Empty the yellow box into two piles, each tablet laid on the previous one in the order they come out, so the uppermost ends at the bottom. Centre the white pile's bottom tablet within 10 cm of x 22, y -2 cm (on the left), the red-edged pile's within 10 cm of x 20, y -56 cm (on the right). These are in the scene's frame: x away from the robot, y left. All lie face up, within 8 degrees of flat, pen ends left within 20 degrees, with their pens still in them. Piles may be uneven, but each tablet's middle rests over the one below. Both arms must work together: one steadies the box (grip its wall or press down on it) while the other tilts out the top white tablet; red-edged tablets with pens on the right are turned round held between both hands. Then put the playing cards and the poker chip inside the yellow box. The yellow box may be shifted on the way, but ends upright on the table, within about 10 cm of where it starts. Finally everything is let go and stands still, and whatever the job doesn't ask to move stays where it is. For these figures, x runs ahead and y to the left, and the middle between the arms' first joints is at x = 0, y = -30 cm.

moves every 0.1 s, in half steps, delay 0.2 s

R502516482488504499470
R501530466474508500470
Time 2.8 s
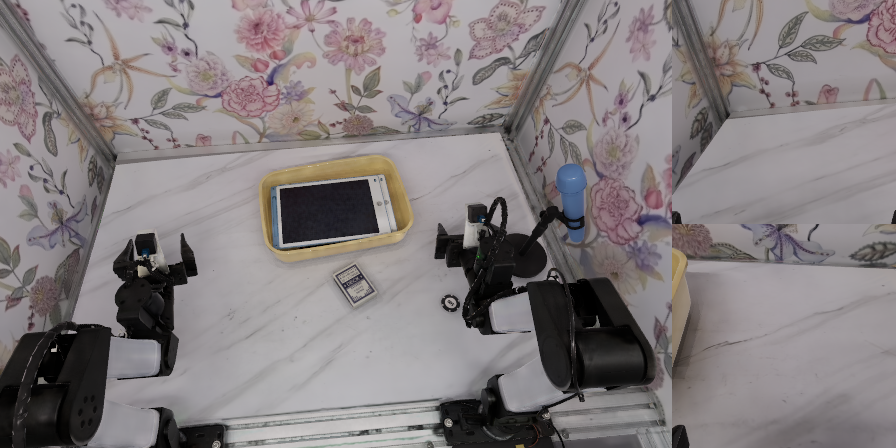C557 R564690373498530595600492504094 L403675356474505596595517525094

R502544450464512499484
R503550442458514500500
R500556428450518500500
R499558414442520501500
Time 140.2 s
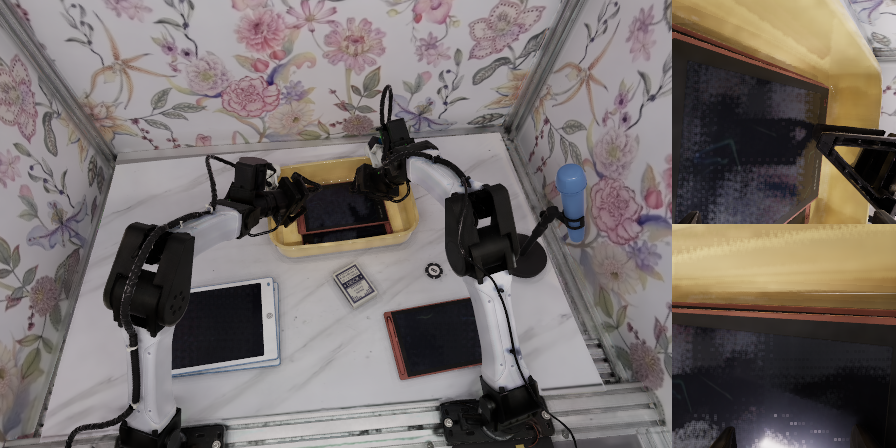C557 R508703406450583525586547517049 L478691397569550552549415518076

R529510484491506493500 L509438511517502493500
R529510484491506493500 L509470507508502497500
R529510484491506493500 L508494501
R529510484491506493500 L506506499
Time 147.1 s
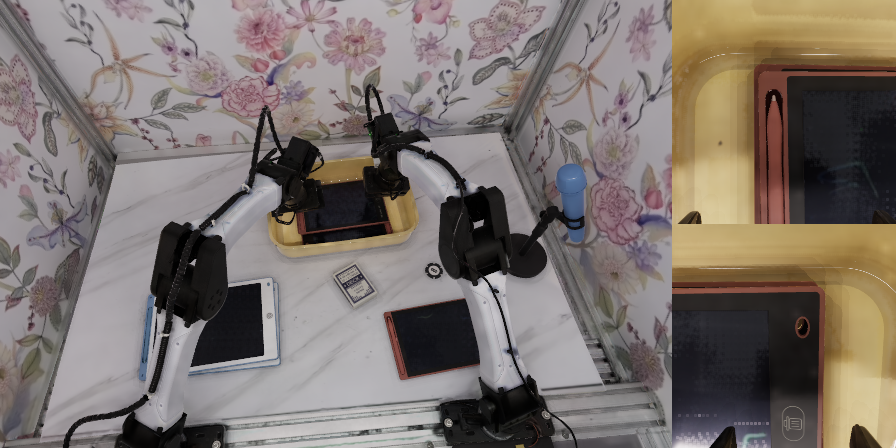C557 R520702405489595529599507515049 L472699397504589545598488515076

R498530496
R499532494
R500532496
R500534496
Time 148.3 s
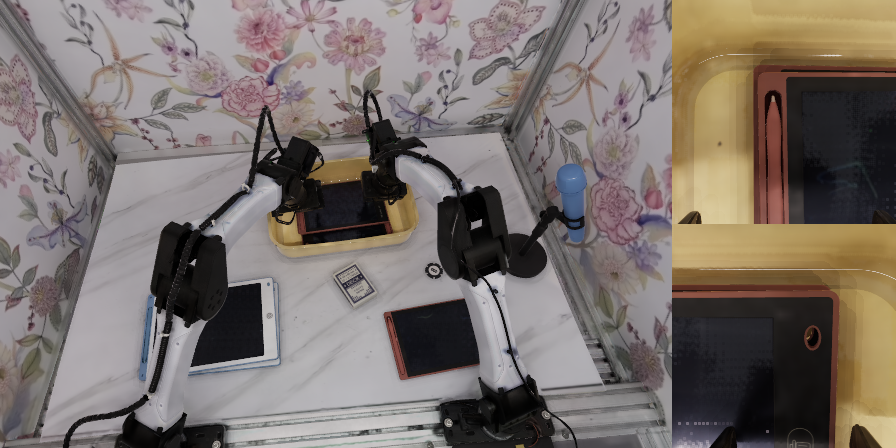C557 R519706405488595530599507516049 L472699398504589545598488515076

R503520494
R502516496
R502514496
R500500500500500500500
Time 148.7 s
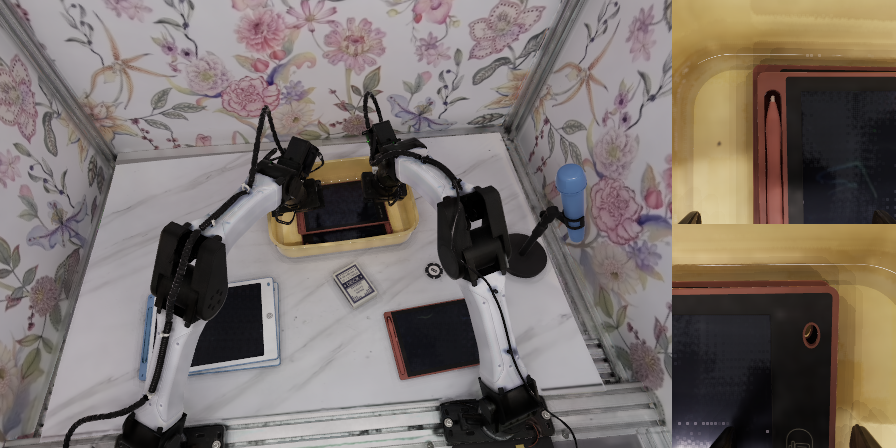C557 R519707405489595530599507515049 L472699398504589545598488515076

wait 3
R488500497 L502508500
R476500494 L502518500
R464500493498500500500 L502528498
R461500491496500498500 L500536496
R470500493 L500530496
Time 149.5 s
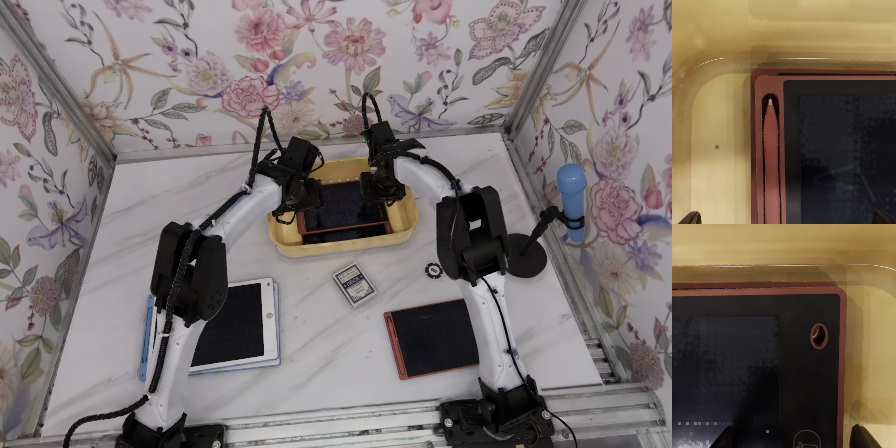C557 R518707405488595530599508515049 L472699398504589546598488514076

R485500493 L502528498
R497502492 L502528498
R503502494 L502532496
R503500494 L503534494
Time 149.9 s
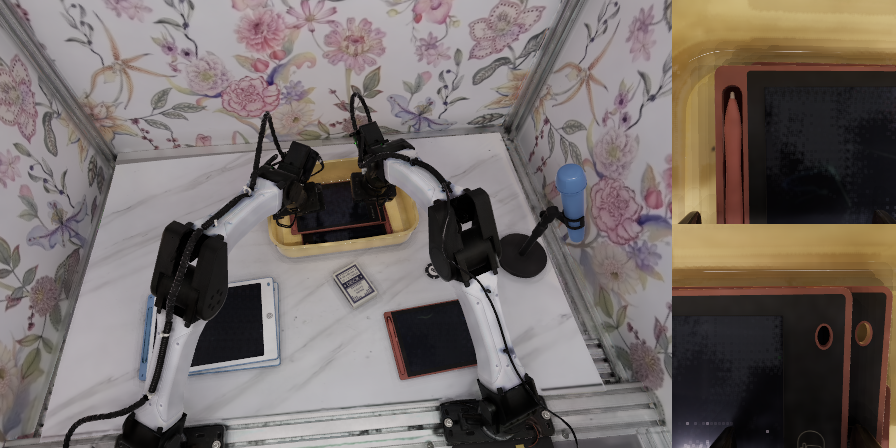C557 R513707405488595530599508515049 L472702398505589546598487514076

R503502492 L503536494
R501500494 L503540494
R501500494 L503536494
R500500496 L503532494
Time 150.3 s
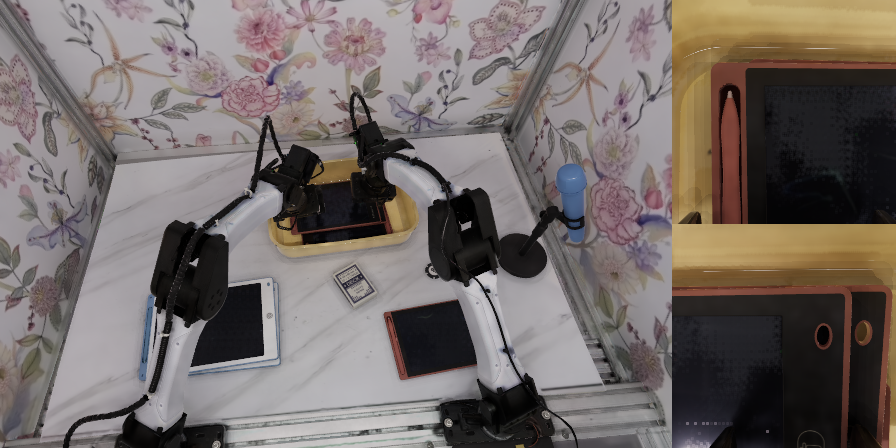C557 R513707405488595530599508515049 L472704398505588547598487514076

L503530492
L501530492494500503500
L501530492494500503500
L501530492494500503500
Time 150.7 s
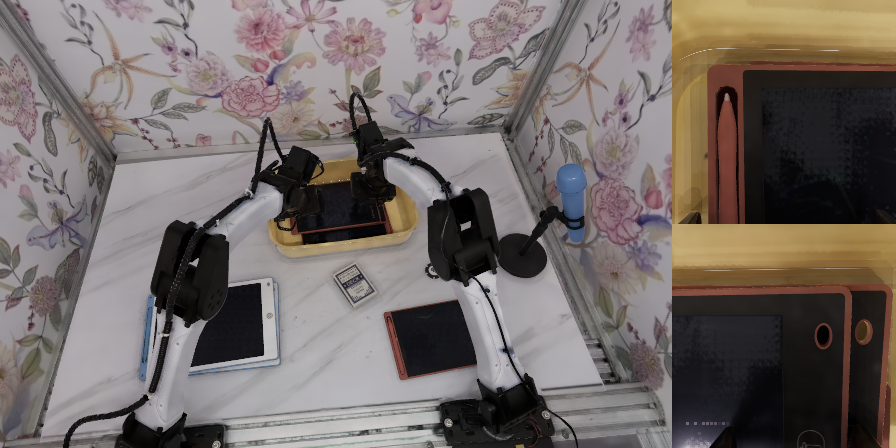C557 R513707405488595529599508515049 L472704398505588547598486514076

L501528492494500503500
L501522494
L499516494
L499514494
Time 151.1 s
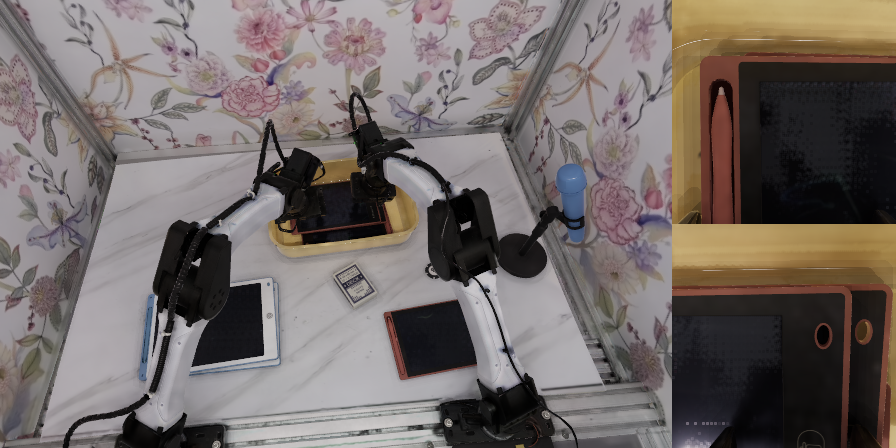C557 R513707405489595529599507515049 L472706398505588547598487514076

L499514494
L498514496
L498514496
L499514494
L497514494
L497514492
R480498494499494510500 L515504493498502498500
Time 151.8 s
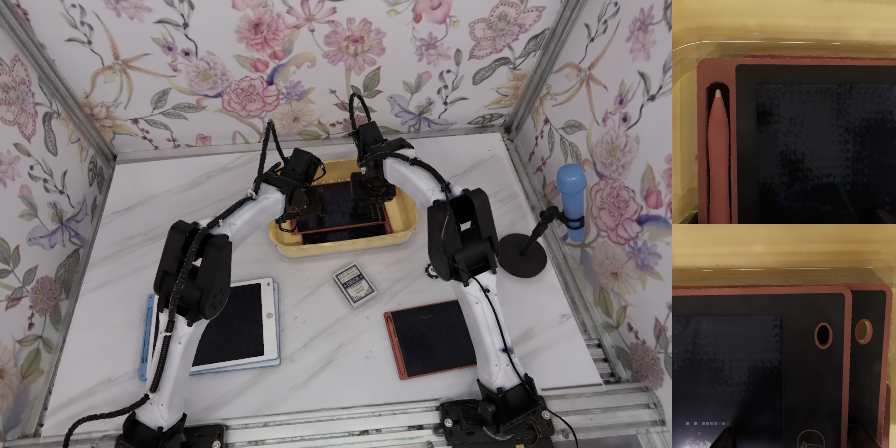C557 R513707405489595529599507515049 L473706398505588547598487514076

R458494492498490518500 L535494495499506494500
R445490489498486528500 L552488496501510486500
R431486486497484540500 L570482500504514480500
R429484484496482550500 L576478499506516476500
R427480480493482558500 L582474499508518473500
R429480480491482557500 L583464497507518466500
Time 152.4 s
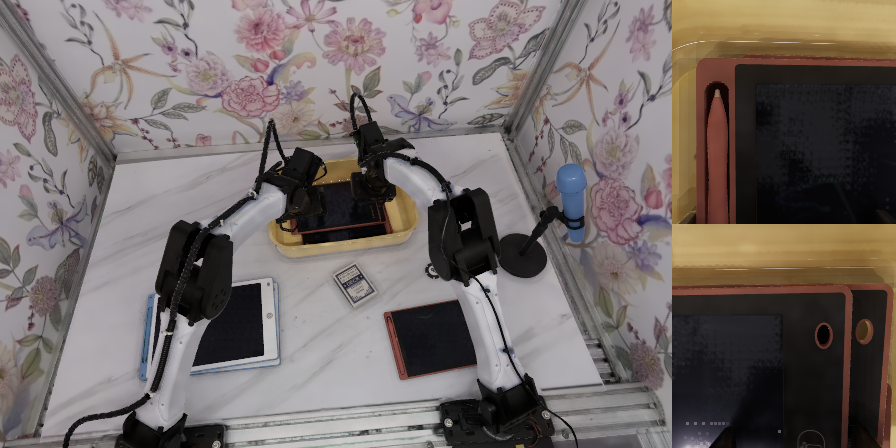C557 R513707405487595529598509515050 L473706398504588546598487515076

R432480478491482557500 L583456495507520460500
R436482478491484553500 L581426493509520447500
R440482479492484551500 L581398489508520434500
R447484481490486543500 L577368491508518426500
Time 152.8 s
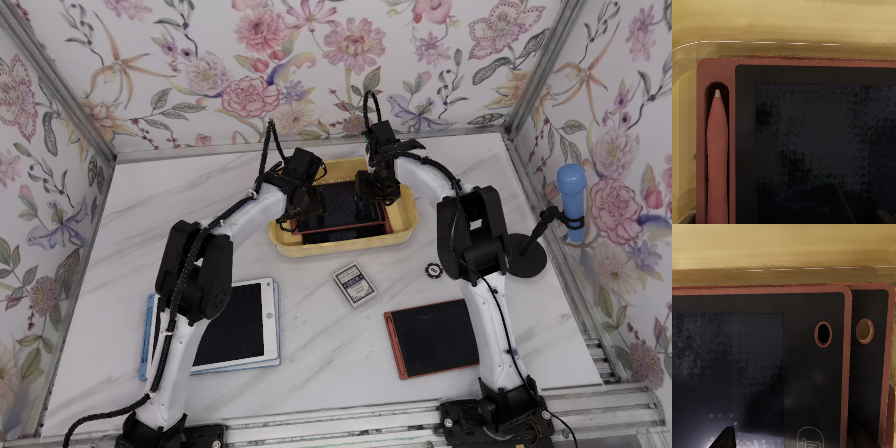C557 R513706405473592528596524515050 L473706398506588547598485515077

R447486481493486538500 L575366496511518437500
R445488481493488532500 L574370506519518447500
R445488481496488528500 L573376512522518458500
R453490484496490528500 L567356512524516454500
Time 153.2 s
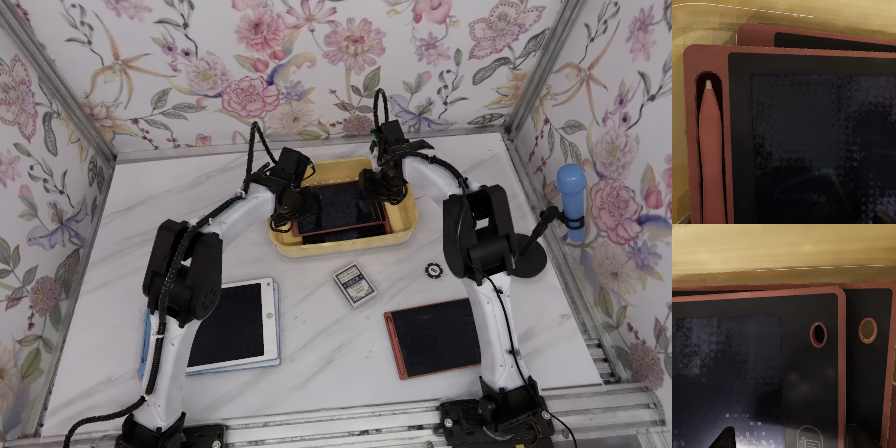C557 R513705404466590526594531515050 L473705396520589542594471518077

R453490484496490528500 L567356514524516454500
R451490482496490528500 L567358514526516456500
R451490482496490526500 L567368514526516460500
R455490484496490526500 L565362512526514458500
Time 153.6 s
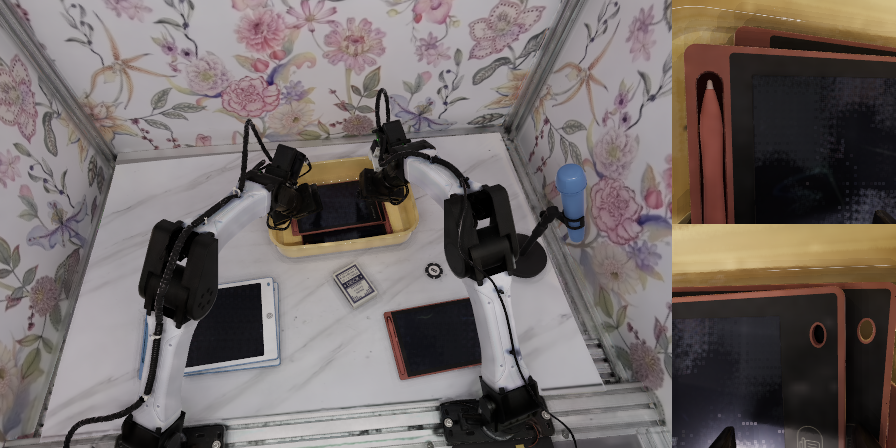C557 R513705405465590526594532515050 L473703396523588541593467519077

R455490484494490524500 L563368511526516460500
R455490484494490524500 L565370512526516460500
R461490485494492524500 L563362517530514450500
R461490487496492524500 L563366517530514452500
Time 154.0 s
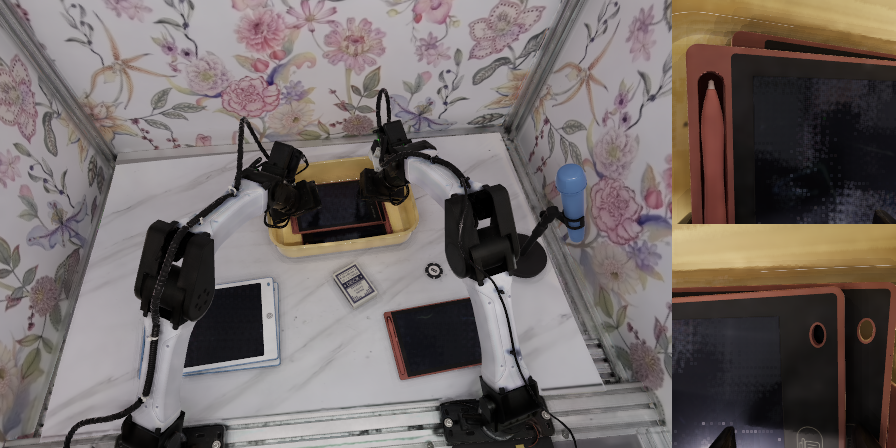C557 R513705405464590526593533515050 L473700396526587542591464519077

R461490487496492524500 L563368517530514456500
R461492485494492524500 L562370521531514463500
R461492485496492524500 L560372521531514465500
R461492485496492524500 L560372521531514465500
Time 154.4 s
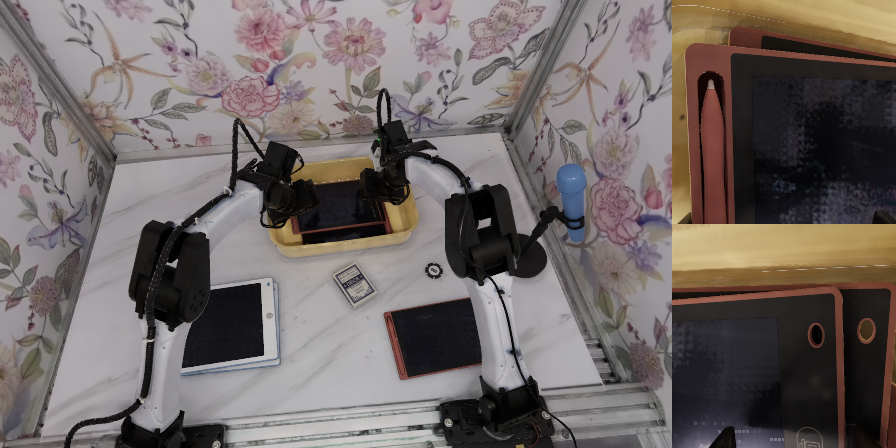C557 R513705405464589526593534515050 L473700395530586542589459520077

R459492484496492522500 L560372523531516465500
R459492484494490522500 L560372523531516465500
R459492484494490522500 L560372523531516465500
R461492485494492522500 L560372523533514467500
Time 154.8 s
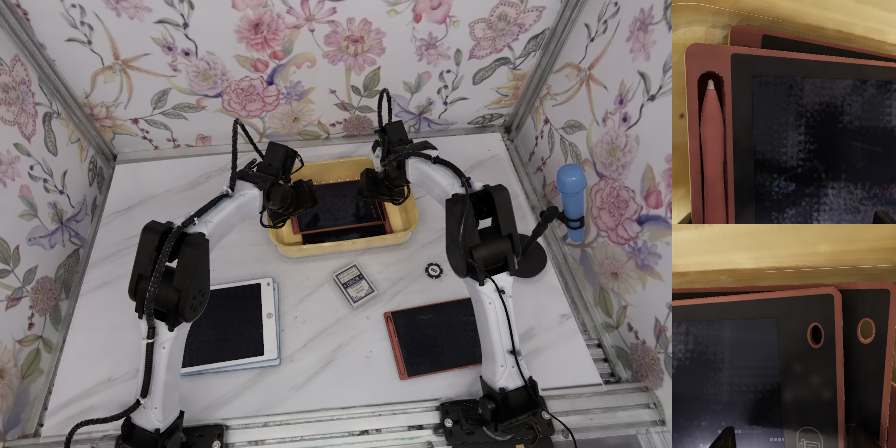C557 R513705405463589526593534514050 L473700395530586541589459521077

R459490486496492522500 L560372523533514467500
R459492486496490522500 L560372523533514467500
R459492486494492522500 L560372523533514467500
R459492484494492522500 L560372523533514467500
R500500500500500500500 L500500500500500500500
hold
L502494500
L504490502
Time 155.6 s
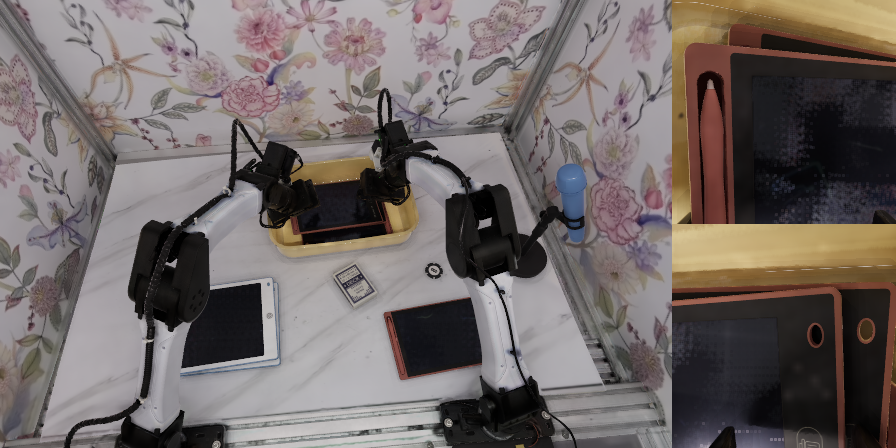C557 R513705405463589526593534514050 L473700395530586541589459521077

L504488502
R496498500 L502488502
R476494494499496510500 L520474502505504490500
R455490488497490516500 L538462501507508487500
R447488485496488518500 L550448502511510485500
R439486483498486520500 L560434503513512483500
R437486485498486520500 L562420503517512483500
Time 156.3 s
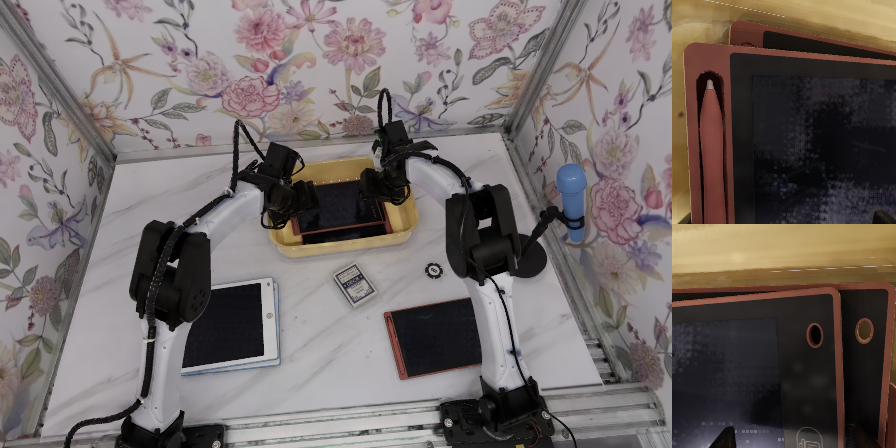C557 R513705405463589526593534514050 L473701395530586541589460521077

R437488483498486520500 L564406505519512484500
R439486483498486522500 L561392513524512482500
R443488483496488522500 L561378519528512480500
R447488485496488522500 L558366527532510473500
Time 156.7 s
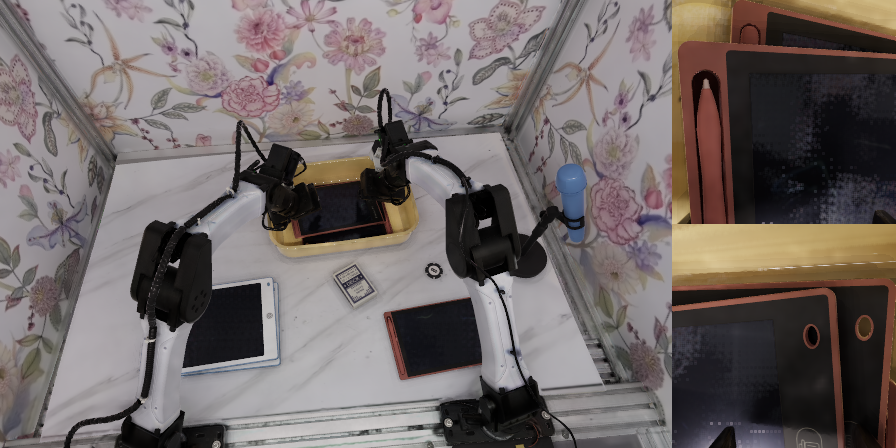C557 R513705404464589526593534514050 L474701393528588539590461522077

R447488485496488522500 L558370525532510473500
R453488488496490522500 L558358529535510467500
R453488488496490522500 L558358529535510467500
R453488488496490522500 L558362527535512467500
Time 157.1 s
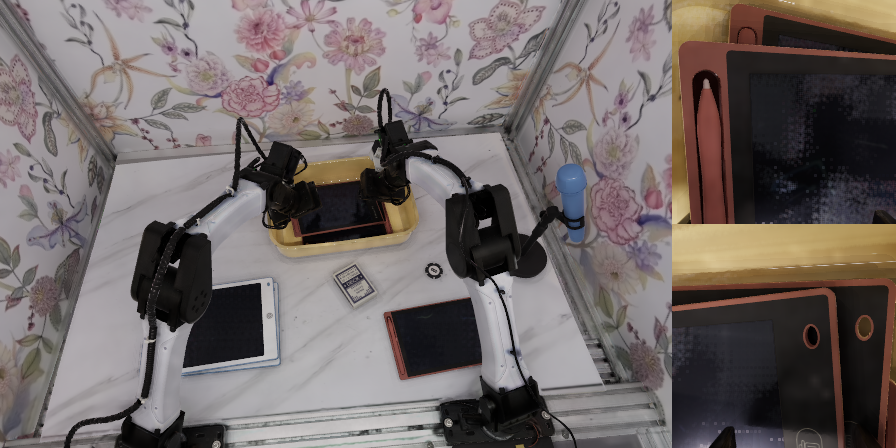C557 R513705404464589526593534514050 L474700393528588539590462523077

R453488488496490522500 L558368527533512469500
R457490488496490524500 L556368527535512461500
R461490489496492524500 L556366529536510453500
R459490488496492524500 L556368527536512453500
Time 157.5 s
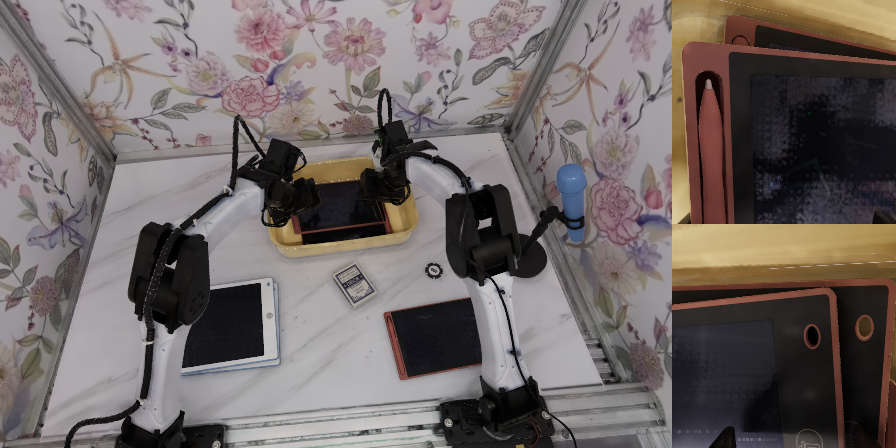C557 R513705404463589526593534514050 L474697393529587541589460523077

R463490491496492524500 L556364529537510449500
R467490491496494524500 L556362531539510447500
R474492494496496524500 L550358528540508437500
R482494496496498524500 L538356525540506433500
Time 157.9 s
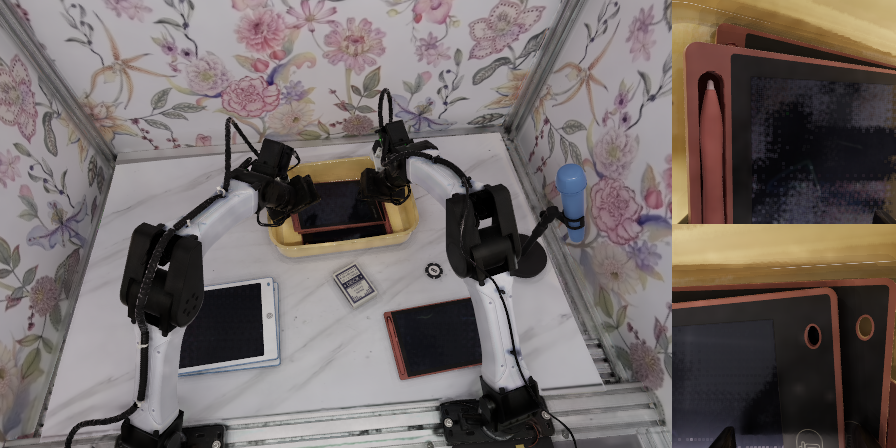C557 R513705404462589525592536514050 L475694394538581544583449523077

R486494499498498520500 L524364524535504443500
R492494499499498516500 L518368526535502443500
R496496500499500514500 L516372527537500439500
R498496500499500512500 L512388519533500447500
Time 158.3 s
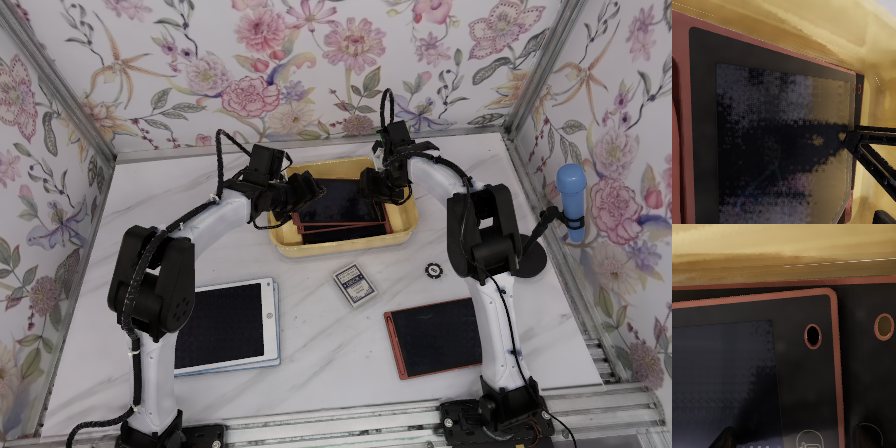C557 R512705404457587524590541514050 L479690395555568548569430519077

R498496500499500510500 L508396519530500454500
R500496500499500508500 L506396519529500462500
R500496500499502508500 L503402516529500466500
R502496500499502508500 L501408514526500472500
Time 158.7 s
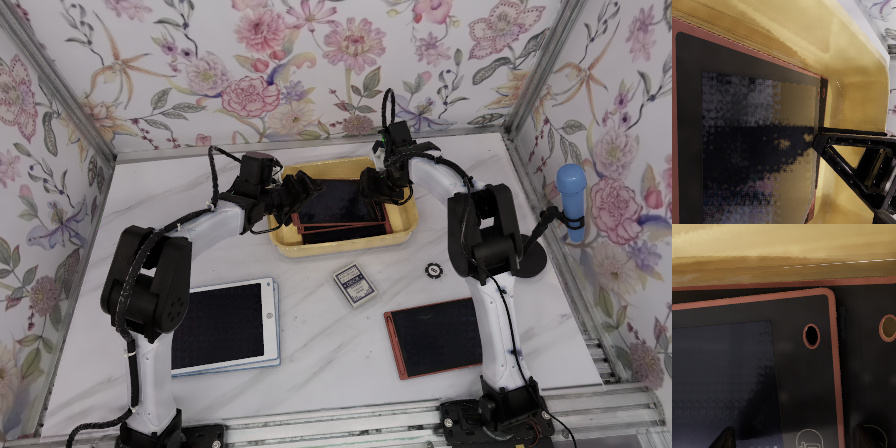C557 R512705404455586524589543514050 L480690395565555551554418520077

R502496500499502508500 L501406514526500478500
R502498500499500508500 L501404514526500482500
R502498500499500506500 L501408512525502486500
R502498500499500506500 L499412510525502488500
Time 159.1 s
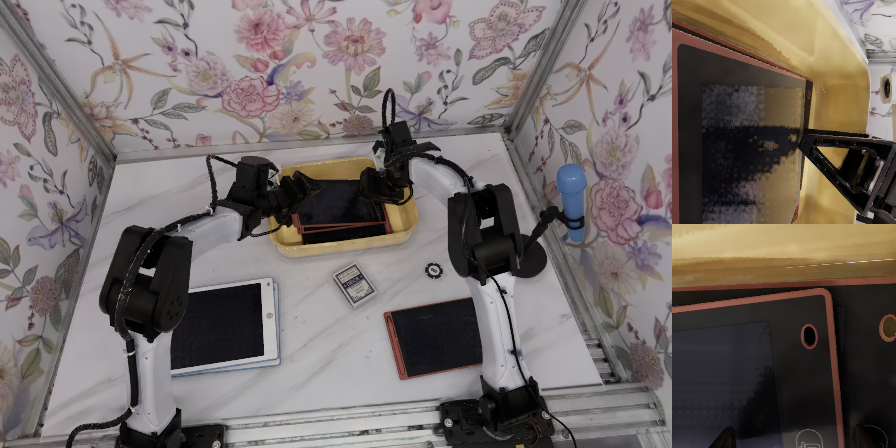C557 R512705404455586524589543513050 L480689395568551553548415520077

R502498500499500506500 L499412510523502490500
L497418510523500492500
L497434510519500494500
L497462506510500497500
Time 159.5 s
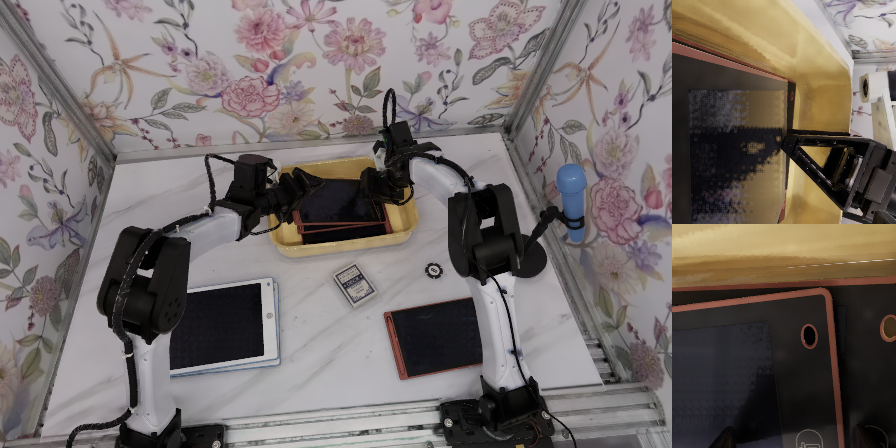C557 R511705404454586524589544513050 L480683396570545555545412514077

R506500501 L498486504
R508500503 L500492502
R508500503 L502492502
R508500503 L502492502
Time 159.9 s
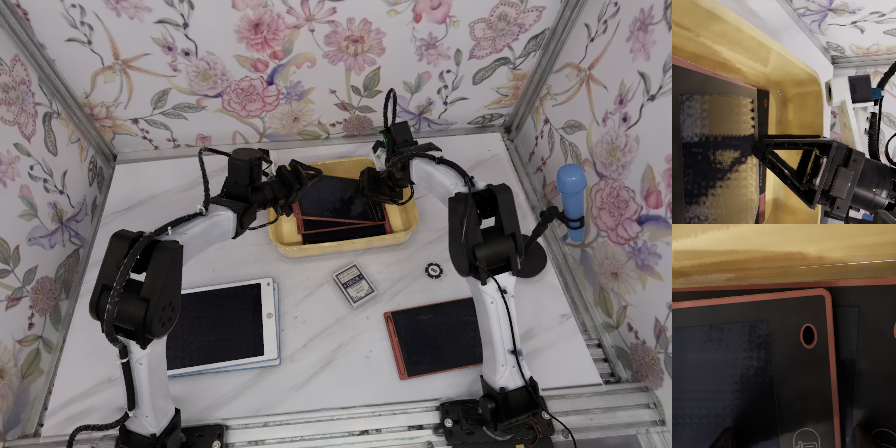C557 R510704404451584523587547514050 L480679397571542557544411512077

R508500503 L502492502
R508500503 L502492502
R508500503 L502492502
R508500503 L502492502
R508500503 L502494502
R508500503 L502492502
R508500505 L502494502
R508500503 L502494502
R508500503 L500494502
R508500505 L500494502
R508500503 L500494502
R506498503 L502494502
R506498503 L500494502
R504498502 L498500502502500500460
R504500502 L496504502502500502460
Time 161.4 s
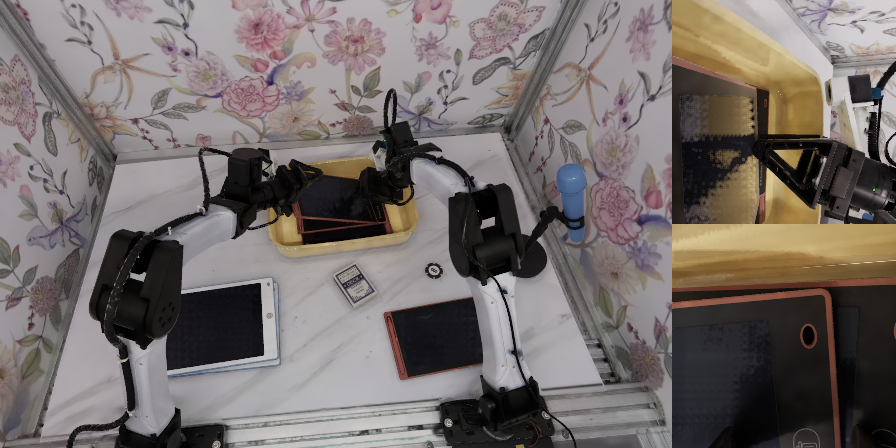C557 R510704404451584523587547514050 L480679397571542557544411511077

R502504496498500498500 L494510499502500502460
R499508490494498497500 L492518499500500502462
R503480486492498497500 L488522497498500504470
R506454480490496497500 L492522495498500502490
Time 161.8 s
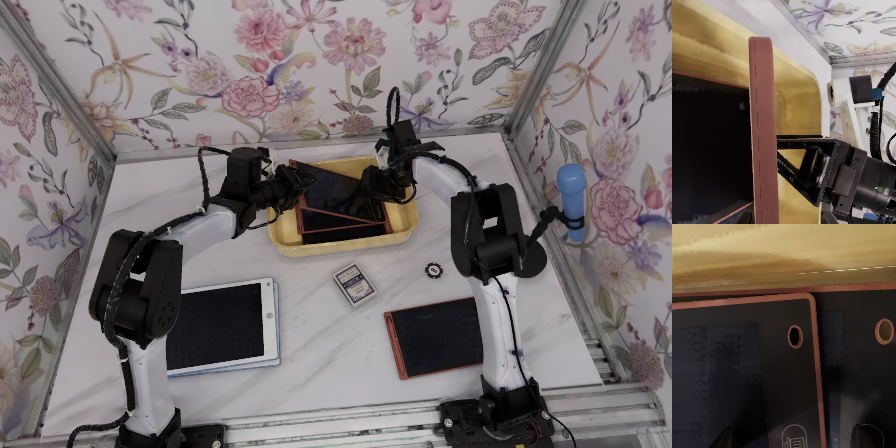C557 R512703405452584525588546513050 L479679397570542557545411510020

R500442480492496499500 L508500499504504496500
R503414494500494500500 L508506497502504496500
R506396503506496501500 L505516492
R507386511510496503500 L503522490494502497496
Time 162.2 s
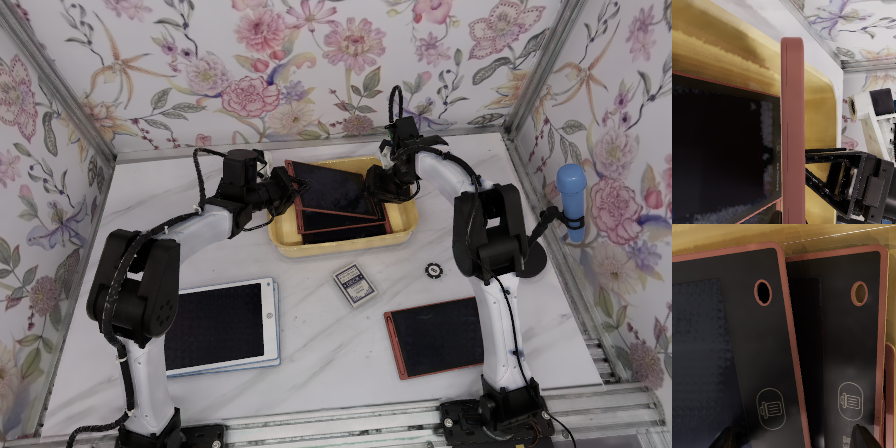C557 R515701401456588518590544508050 L476681397569544558547412510005

R527376512516496497500 L501484488491500489496
R549370508521496490500 L499444486490498481496
R580372503526498480500 L518428459492498479496
R597370498530500475500 L536428435494496479496
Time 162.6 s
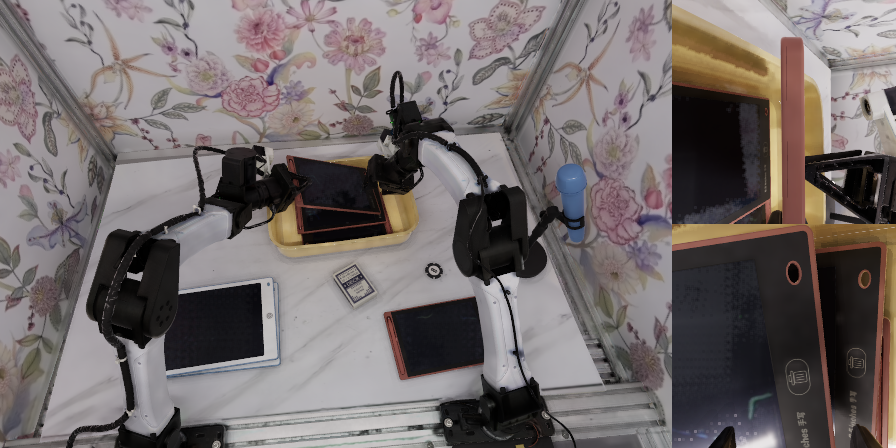C557 R518690400459590516591540509050 L478676397572538558543410506005

R591376498530498476500 L549468418491496485496
R581392497528498478500 L560512411485498491496
R569416496522498480500 L559542419482498494496
R540438503519498490500 L548556428480494498496
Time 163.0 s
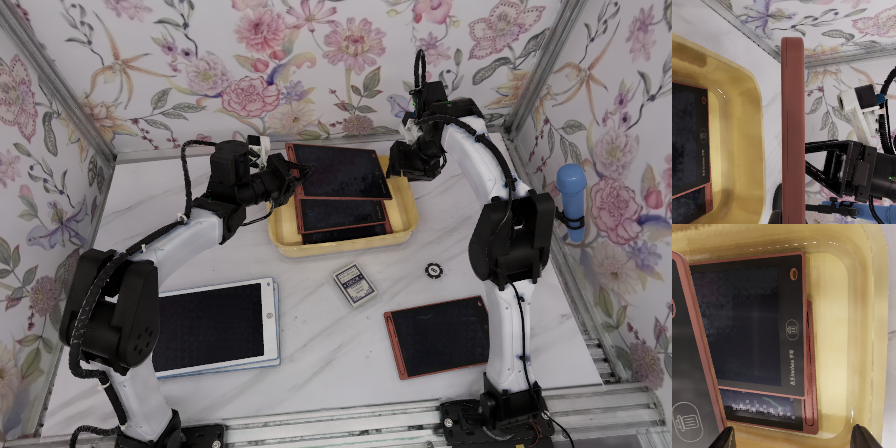C557 R533676398472593524596526511050 L483659387576528559534406500005

R517448510518498498500 L540556431482492500496
R501452514518498504500 L540546433484490501496
R495454516518498506500 L542542429486490501496
R495452516518498506500 L542542429488490501496
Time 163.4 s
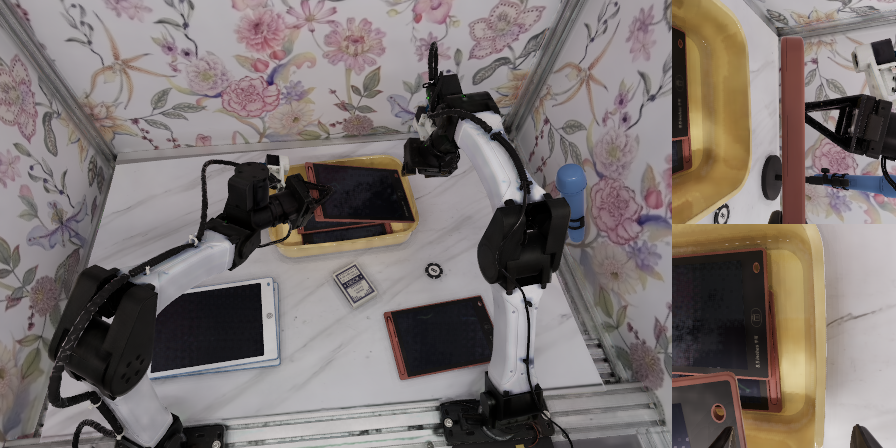C557 R538674397478594525597520511050 L491662376577529556533406502005

R495452516518498506500 L540546431488490501496
R495452516518498506500 L538548433486490501496
R495452516518498506500 L538550435486490501496
R495456516516498505500 L538548435486490503496
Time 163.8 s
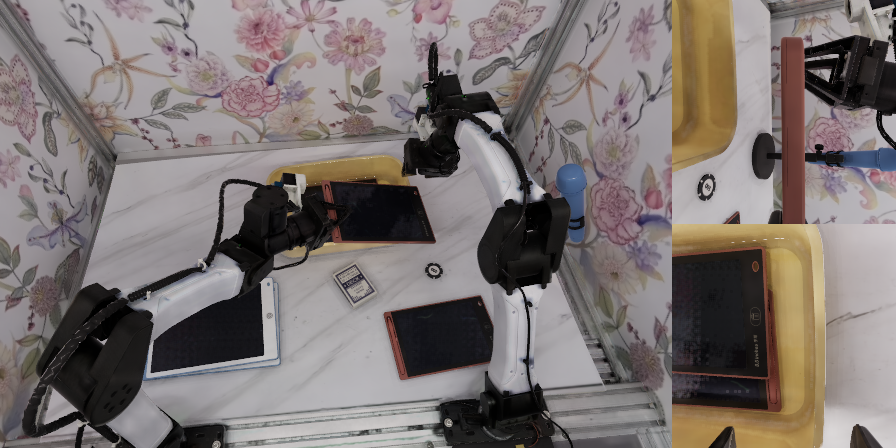C557 R538674397478594525597520512050 L501662362579527555532405501005

R495462516514498505500 L538548433488490503496
R495474514510498505500 L538550433488490503496
R495488510506500504500 L536552435488490503496
R497496506 L534556437488488503496
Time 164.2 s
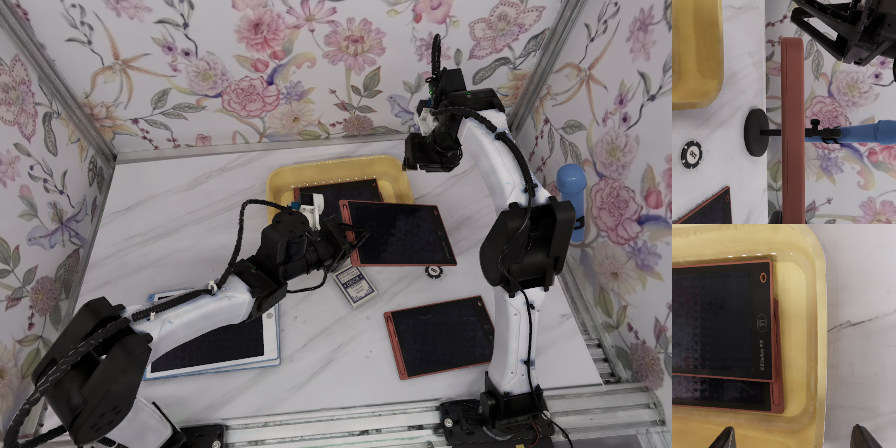C557 R538669398477592530597520513050 L510662350581527553531405501005

L534560437490488503496
L533560439490488501496
L533568441490488501496
L531576444490488501496
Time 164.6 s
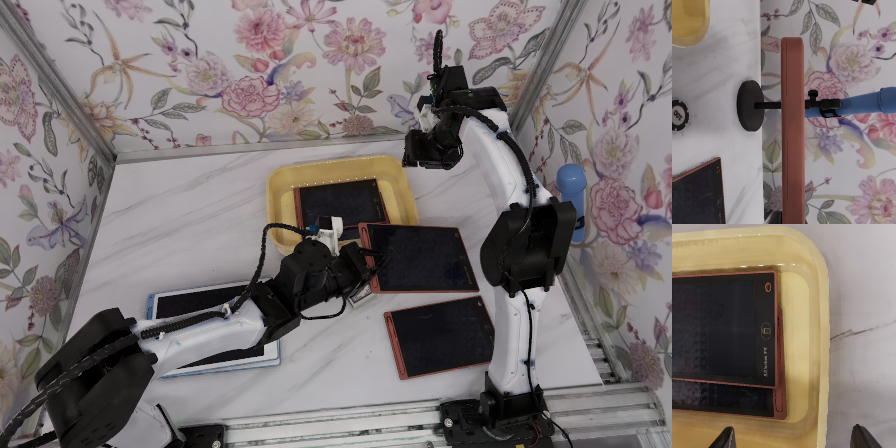C557 R538668399475592531597521514050 L519664338582526551529404501005

L531590448490488503496
L530608452489490507496
L528620452487490509496
L524620454489490509496
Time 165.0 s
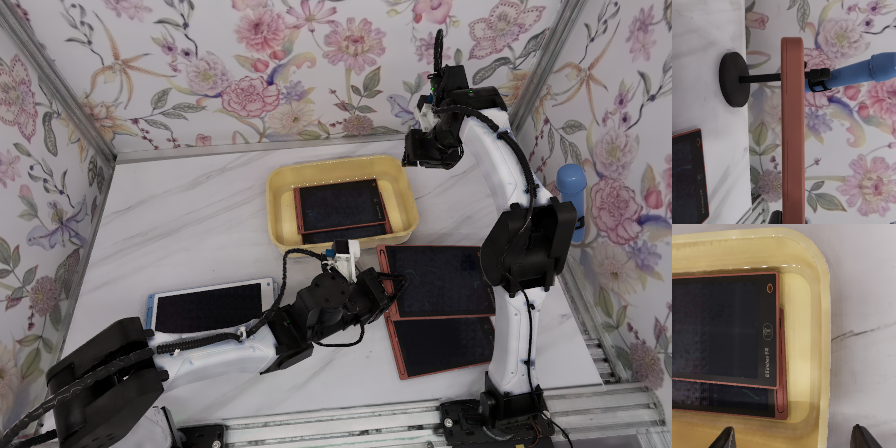C557 R537668399475592532597522514050 L526665328584521551525403500005

L511600471489490509496
L501600484491490511496
L493600493491488511496
L491608493491490513496
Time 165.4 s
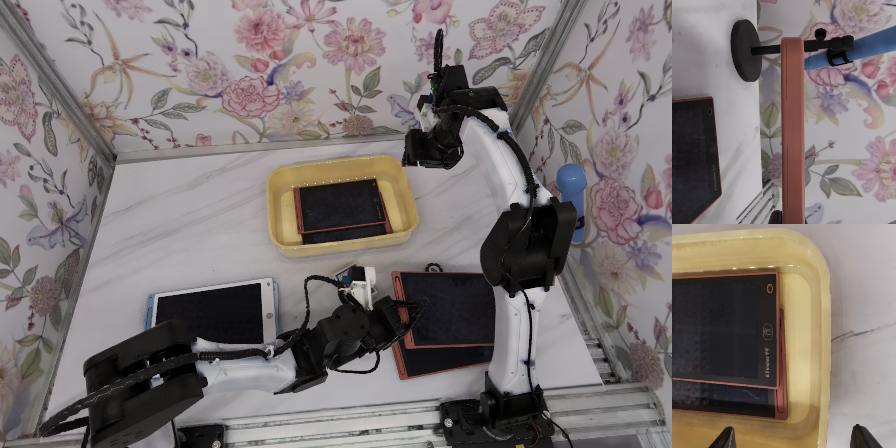C557 R537668399475591532597522514050 L532674320585521549524403500005

L486604495488490517496
L487598489488492517496
L487590491489492515496
L487592491491492515496
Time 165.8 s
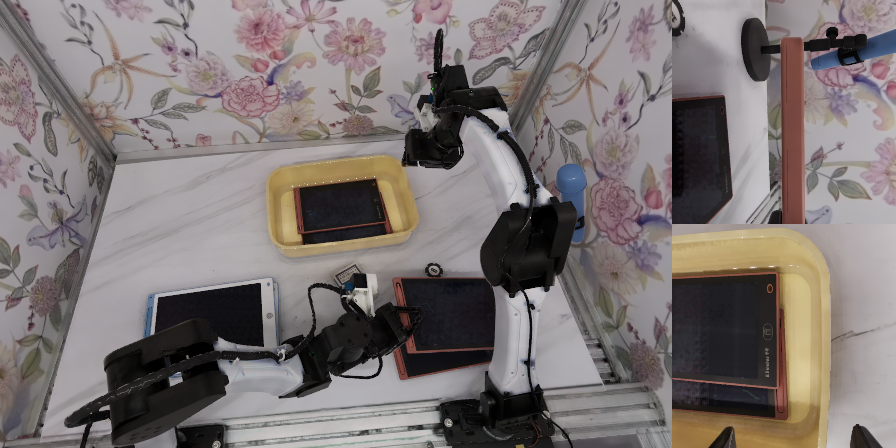C557 R537668399475591532597522514050 L533679320584522550525403501005

L485598491488494517496
L483598490488494519496
L483596490488494519496
L483594488488494517496
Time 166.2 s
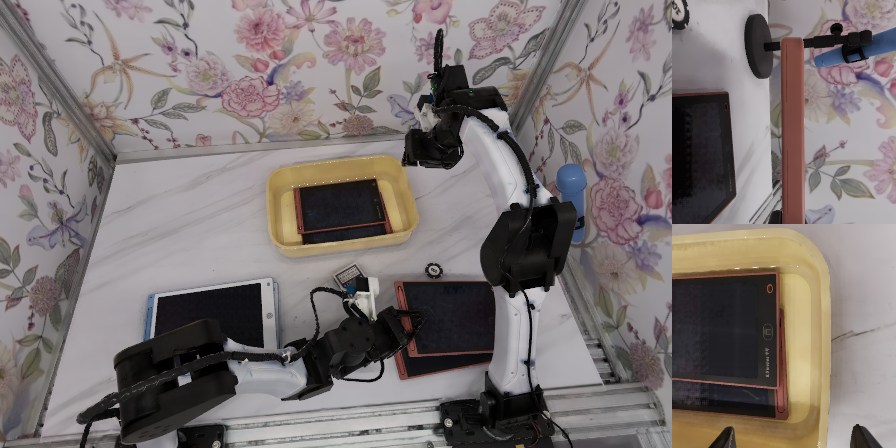C557 R537668399475591532597522514050 L534682319584522550525403501005

L483592488490494517496
L481588490490494517496
L480582494490492517496
L478578494490492517496
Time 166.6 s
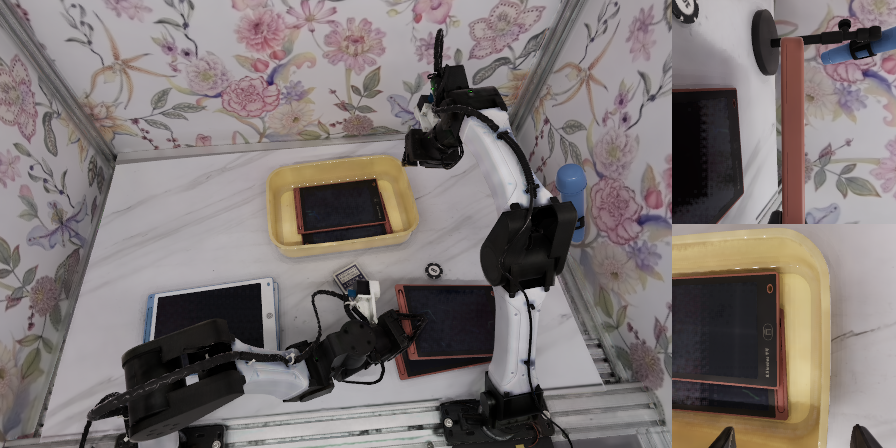C557 R537668399475591532597522514050 L534684318584522549525403501005

L478578494490492517496
L480578494490492517496
L480572496490494517496
L486548499493496511496
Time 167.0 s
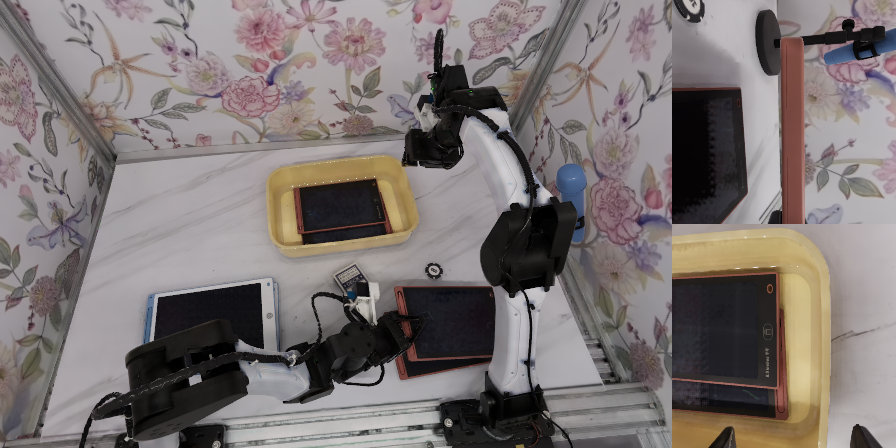C557 R537668399475591532597522514050 L533688318583525550527404503005

L492520501496496506496
L498504502
hold
hold
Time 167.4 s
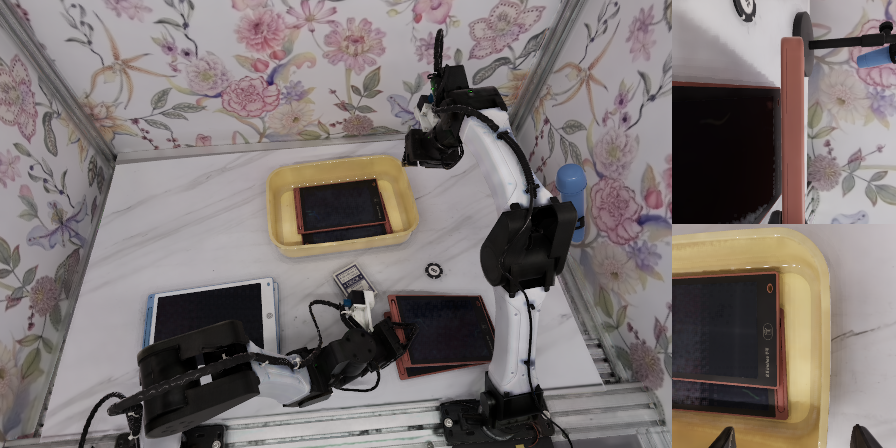C557 R537668399475592532597522514050 L532693317581530551531405506005

hold
hold
hold
hold
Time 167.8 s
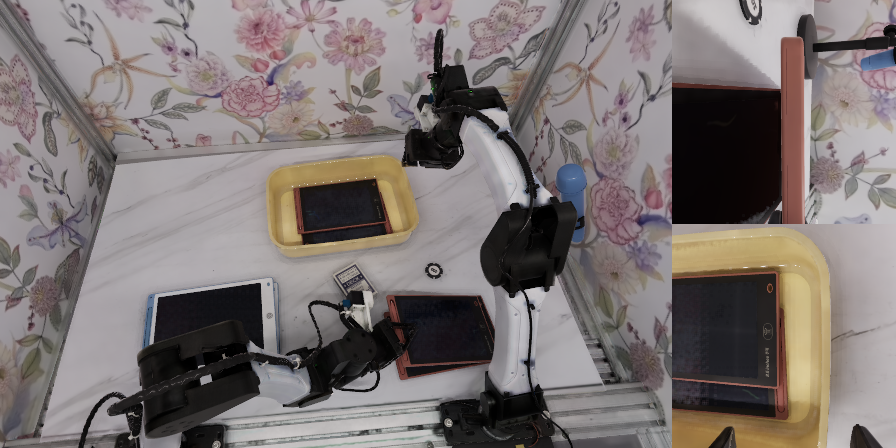C557 R537668399475592532597522514050 L531694317580531551532406507005

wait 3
L502500498500502504540
L502502498499502506540
L502504500499502510540
L502504500499500512534
L506506501498500520527
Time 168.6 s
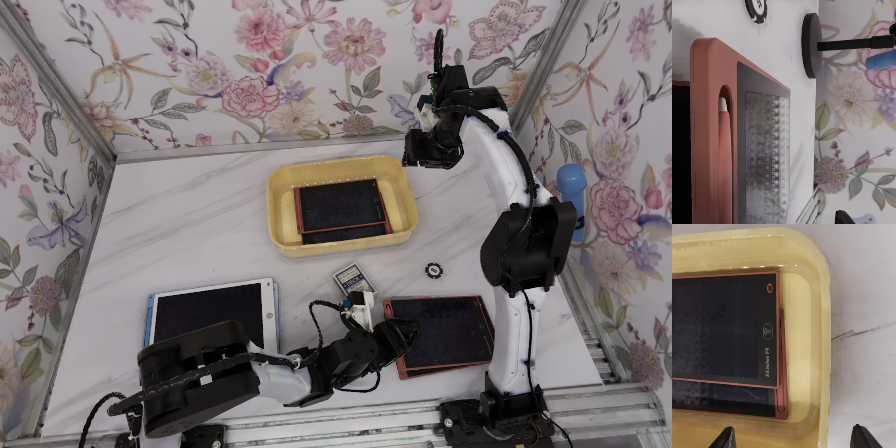C557 R537668399475592532597522514050 L531695317580533551534406507046

L510506501496500526512
L516504505497500532500
L516504505497500534500
L486516501496500542500
